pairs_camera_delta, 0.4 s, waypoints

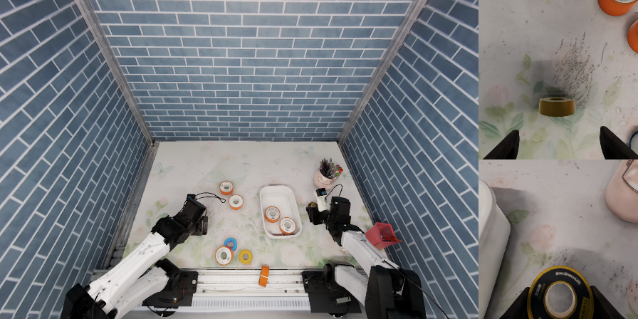R 343 225 914, -14 -10 98, 98 -15 13, 55. L -187 260 822, -1 17 99, 100 3 0, 81. Camera 901, 1 -63 -78

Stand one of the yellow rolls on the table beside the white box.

R: position x=+4 y=-7 z=-5 rotation rx=+3.7 ry=+0.3 rz=+2.1 grip=-41 | L: rotation rx=+0.1 ry=-0.1 rz=-0.1 grip=+1
